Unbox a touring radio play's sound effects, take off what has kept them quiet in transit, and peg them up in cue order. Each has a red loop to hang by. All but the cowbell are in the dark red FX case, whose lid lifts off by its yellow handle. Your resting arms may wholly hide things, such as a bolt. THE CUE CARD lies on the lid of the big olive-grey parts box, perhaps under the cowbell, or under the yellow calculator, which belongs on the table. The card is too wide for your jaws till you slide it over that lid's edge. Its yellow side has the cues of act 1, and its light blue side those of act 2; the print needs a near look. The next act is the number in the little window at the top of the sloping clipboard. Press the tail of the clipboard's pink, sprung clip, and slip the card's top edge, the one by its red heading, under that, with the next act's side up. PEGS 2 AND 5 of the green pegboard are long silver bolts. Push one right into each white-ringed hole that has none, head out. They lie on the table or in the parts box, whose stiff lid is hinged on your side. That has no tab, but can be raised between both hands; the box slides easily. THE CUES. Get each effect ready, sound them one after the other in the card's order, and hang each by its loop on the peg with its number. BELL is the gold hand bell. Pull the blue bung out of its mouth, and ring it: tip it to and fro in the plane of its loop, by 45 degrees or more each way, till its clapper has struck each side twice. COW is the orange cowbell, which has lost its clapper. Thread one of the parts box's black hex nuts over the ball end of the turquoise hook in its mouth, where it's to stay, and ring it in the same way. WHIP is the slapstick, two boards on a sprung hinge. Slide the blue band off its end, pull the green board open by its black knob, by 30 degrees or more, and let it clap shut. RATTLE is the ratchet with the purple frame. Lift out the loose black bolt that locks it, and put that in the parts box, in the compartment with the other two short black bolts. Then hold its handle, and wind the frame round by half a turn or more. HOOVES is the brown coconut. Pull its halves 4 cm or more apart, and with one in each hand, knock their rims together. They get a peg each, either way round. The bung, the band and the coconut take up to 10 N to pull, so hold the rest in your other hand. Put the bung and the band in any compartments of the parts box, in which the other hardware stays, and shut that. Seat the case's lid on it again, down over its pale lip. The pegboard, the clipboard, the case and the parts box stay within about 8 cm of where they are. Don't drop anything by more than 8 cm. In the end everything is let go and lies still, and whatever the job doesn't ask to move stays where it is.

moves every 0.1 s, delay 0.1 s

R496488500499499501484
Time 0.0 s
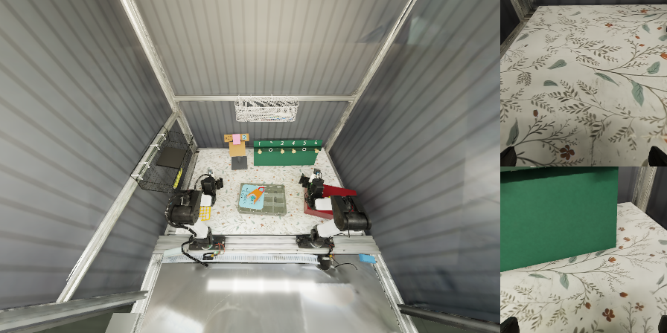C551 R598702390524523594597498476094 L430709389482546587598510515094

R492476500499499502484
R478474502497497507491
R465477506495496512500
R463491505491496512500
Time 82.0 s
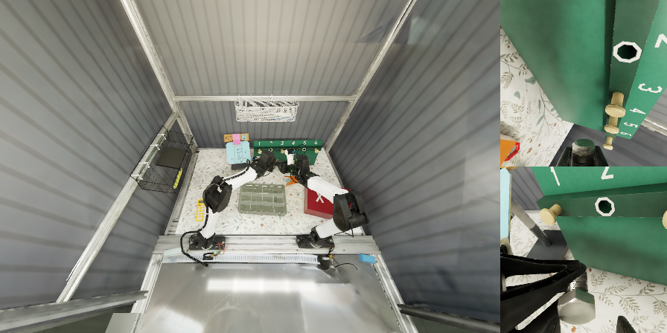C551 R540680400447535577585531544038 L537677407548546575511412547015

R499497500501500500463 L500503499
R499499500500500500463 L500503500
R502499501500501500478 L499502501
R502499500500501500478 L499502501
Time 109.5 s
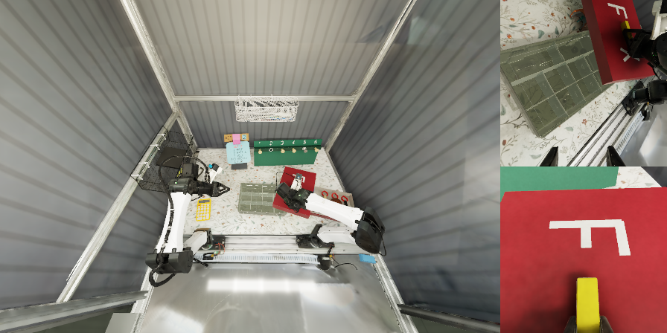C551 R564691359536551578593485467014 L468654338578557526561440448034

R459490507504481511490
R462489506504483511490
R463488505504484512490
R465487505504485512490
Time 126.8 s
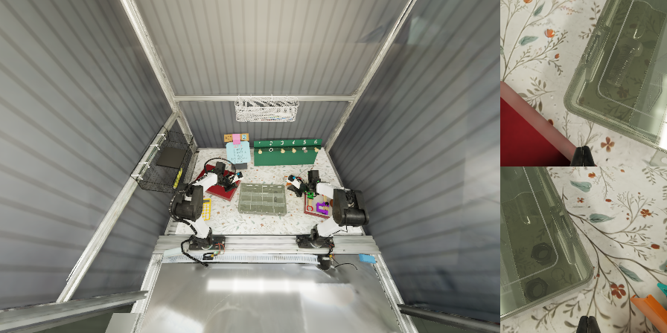C551 R559717369430562535542496591000 L473710372556581516530498405000

R497497497
R499498499
R500496501
R500496502
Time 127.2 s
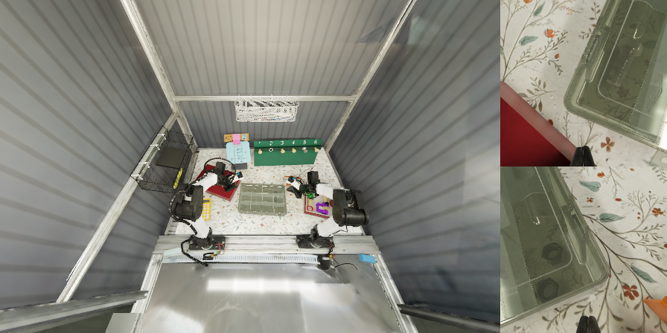C551 R558717368428561534542499591000 L473710372556581516530498405000

R501497502
hold
hold
hold
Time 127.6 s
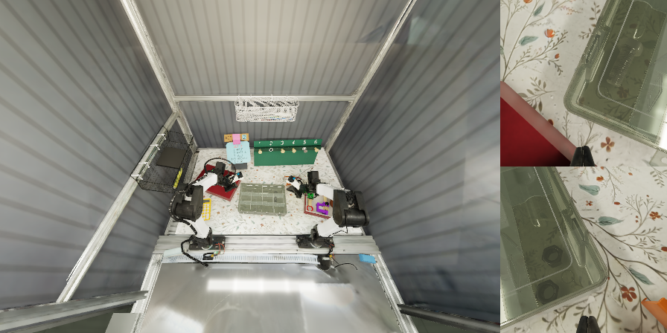C551 R558716368428560534542498591000 L473710372556581516530498405000

R498500500 L506502500502500494500
R495500500 L512505501504500489500
R490500500 L517503500504500486500
R487501500 L519499502505500485500
R487502501 L517496504504500490500
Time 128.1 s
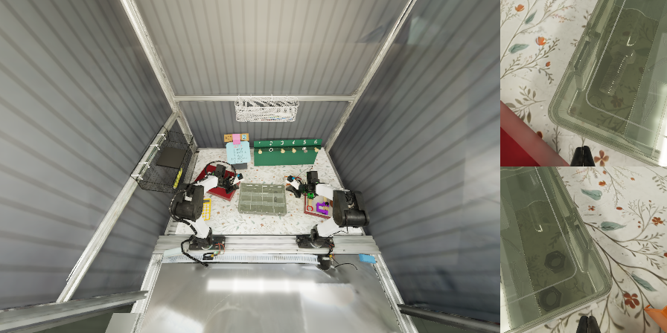C551 R556715368427559534541498591000 L476712370562576517530497405000

R489503502 L517494504503500493500
R489500501 L514492503503500494500
R489496499 L514490502503502493500
R489490497501498503500 L514485499504503491500
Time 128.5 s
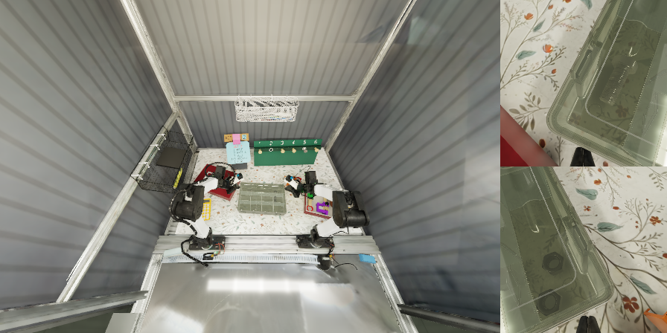C551 R555716369430562537544497590000 L477712372564574521533497406000

R489485497502497505500 L514481498504504488500
R489479495503496507500 L514474496505504485500
R488474494503496508500 L513467495506504483500
R488469492504495510500 L514459493506505482500
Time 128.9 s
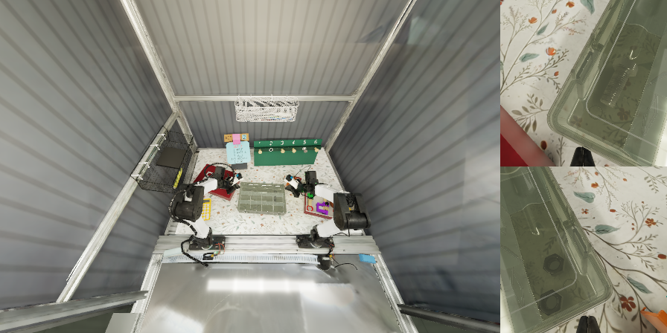C551 R555714369431561538546496589000 L477712372567571523534498406000

R489466491503496512500 L515451493507505482500
R492467489502497511500 L513446492508505482500
R496469487501499510500 L510449489507504484500
R498470484501499509500 L506452485506503485500
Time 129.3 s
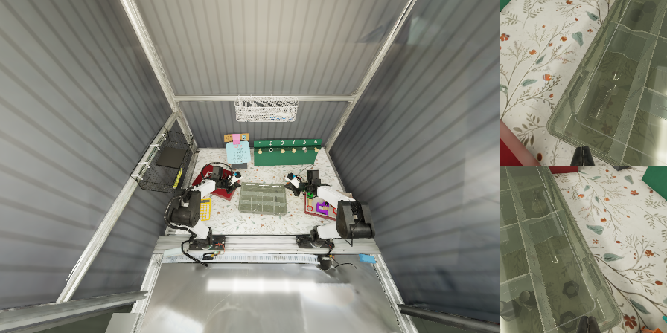C551 R551703367423551539542495590000 L480702370576561524532498405000

R500470482501500509500 L503454484505502486500
R500472478499500507500 L501455480503501489500
R500474475496500504500 L501456477502502492500
R500477473495501502500 L500459472500502495500
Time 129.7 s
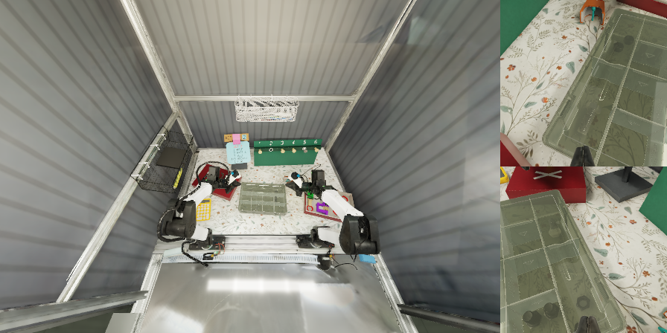C551 R550690362419542541541492591000 L480689365582551527531501405000

R500478473494501501500 L499463470499501496500
R501484482495501501500 L500474477498501497500
R501491491496501500500 L501482486498501497500
R501497498496501500500 L502491492498502498500
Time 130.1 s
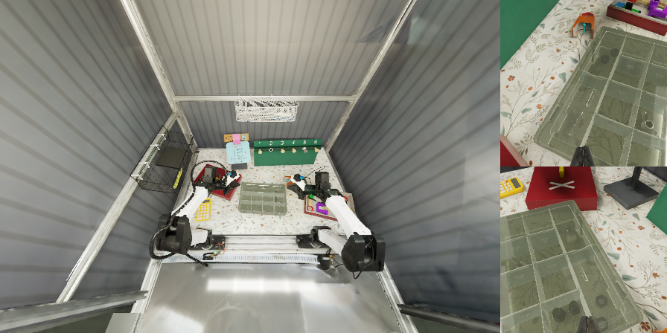C551 R550685354418542540542495591000 L480682359582550527531500405000

R501498501497501500500 L502492496499502498500
R502497503 L502490497500502497500
R502496504 L502489498501502497500
R501497504 L502489499501501498500
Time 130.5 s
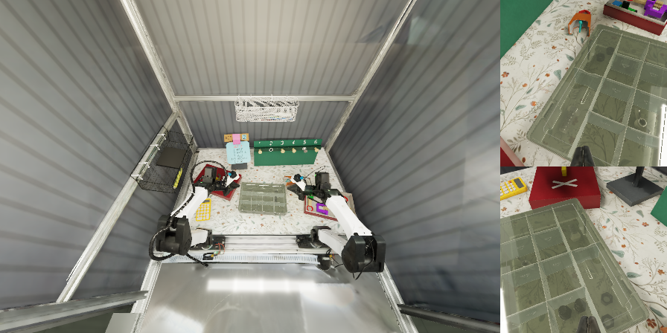C551 R550685354418542539542497591000 L480682357583550525530497405000

R501498503 L501490501
L501492501
L501495500
L500497500
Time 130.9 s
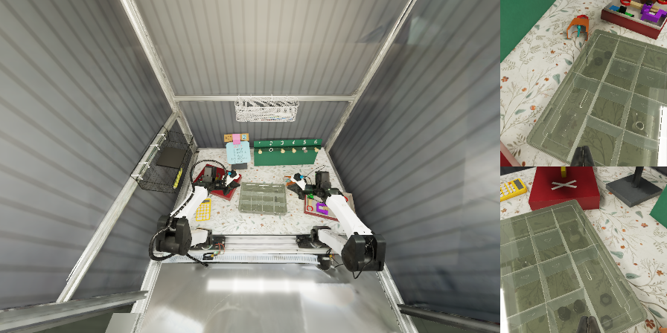C551 R550684354418542539542498591000 L480680358583549525530498405000

hold
hold
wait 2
R505512509500498498500 L497511508499502505500
R510523516499496497500 L494522516498504511500
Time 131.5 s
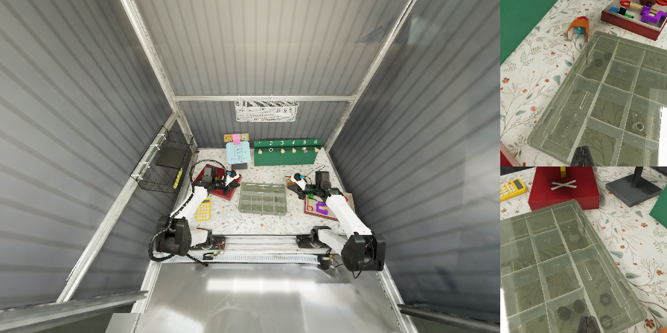C551 R550685355418543539542498591000 L480680358583549525530498405000

R510524517500496497500 L493526518497504512500
R510527516502493497500 L489537520496505516500
R509524516505491497500 L486543520495505520500
R509523518505491497500 L485542522496505520500
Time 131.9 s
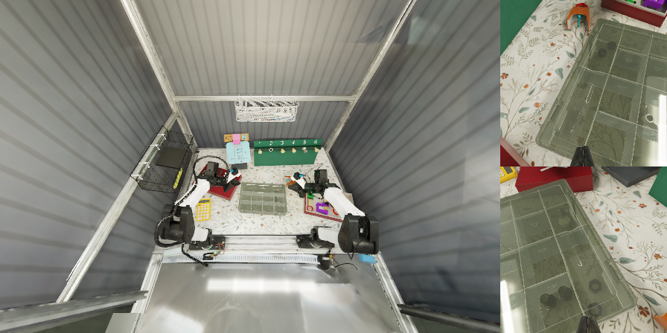C551 R554694360419548535541502591000 L480684363580556519524498403000

R509527519505491497500 L483546522495505522500
R508528519505491497500 L482548520495506523500
R506522514505492499500 L484541515495505520500
R502523510505493499500 L488542508496504516500
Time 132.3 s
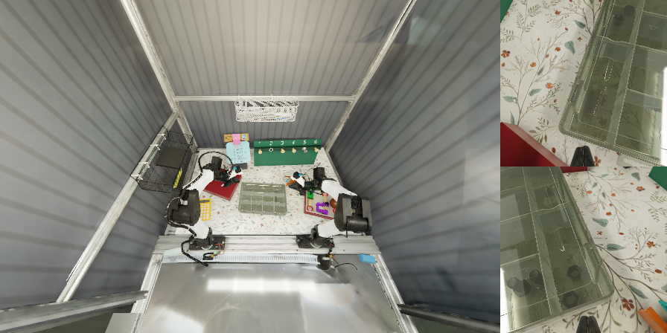C551 R559704367419551530536502593000 L477693372571569513519499402000

R499523507505494500500 L491543503496504512500
R497517504504495500500 L493536501497503509500
R495519501503496501500 L496537501498502505500
R493517499503497501500 L499533500500501502500
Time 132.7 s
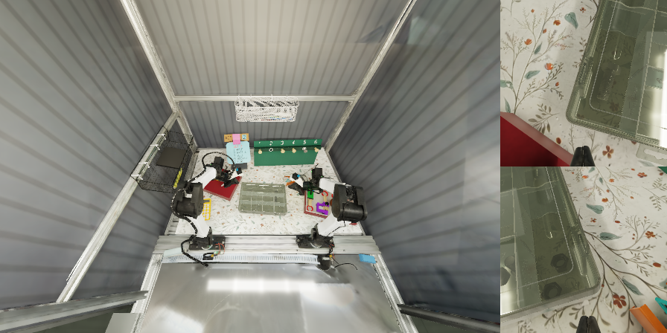C551 R560711370419552528532499595000 L475701374565575509517497401000

R492519497501497501500 L500533499
R492517493499497502500 L499531496
R492511491499497502500 L499524496
R490508490499498502500 L502520495498501497500
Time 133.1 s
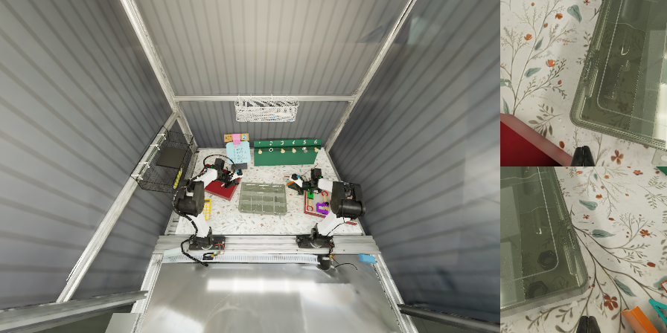C551 R560714373419551530532496595000 L476706376566575511517500401000

R487507488498498502500 L505521493498501493500
R484506488497498502500 L508521491498501492500
R483505490497498501500 L510519492497501492500
R487504491 L509515494497500494500
